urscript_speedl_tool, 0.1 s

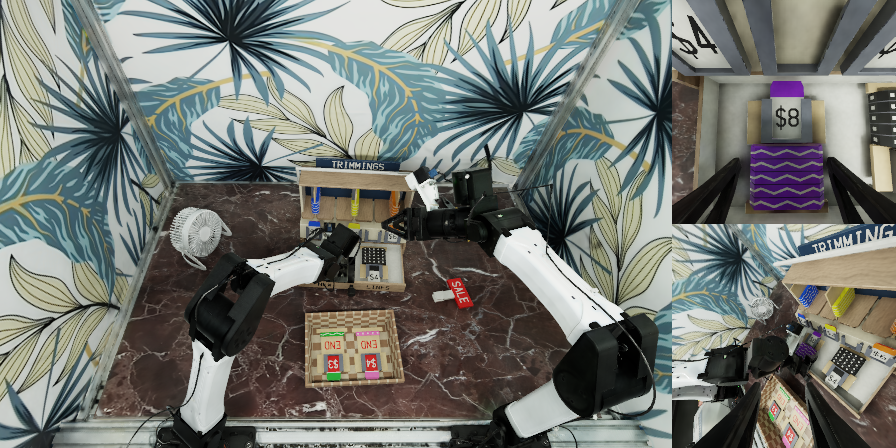R 135 617 489, -79 51 34, 61 61 51, 43. L -2 855 522, 4 87 49, 100 -1 -5, 87. Camera 879, 2 78 62, 100 -2 0

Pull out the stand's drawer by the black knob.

speedl(in_tool([0.000, 0.000, 0.000, 0.00, 0.00, 0.00]), a=5) # right
rq_move(131) # right
speedl(in_tool([0.003, 0.003, 0.001, 0.00, 0.00, 0.00]), a=5) # left
rq_move(3) # left
